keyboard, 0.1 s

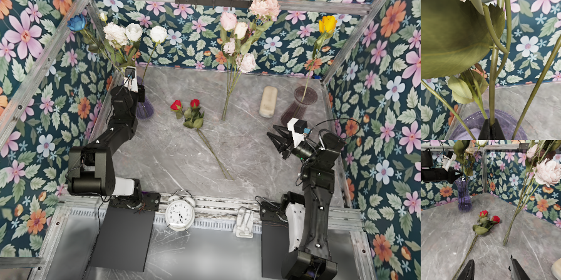R 226 668 383, -73 11 67, 68 0 73, 34. L -302 693 637, -6 10 99, 97 24 3, 4. Camera 946, 1 89 46, 100 -1 0

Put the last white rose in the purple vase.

R> x1 L> f1 s1 x4
